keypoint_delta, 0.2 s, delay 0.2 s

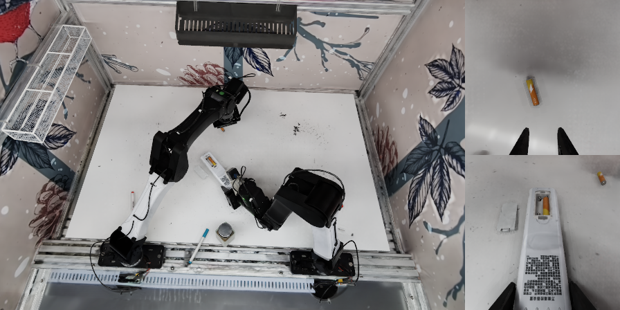R 4 933 399, -53 50 68, 79 0 61, 49. L -16 863 637, -2 93 37, 96 -9 27, 27. Camera 945, 1 87 49, 100 -2 0

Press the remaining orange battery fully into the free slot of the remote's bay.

R507514494530523504493520476 L500527522480486531484495504
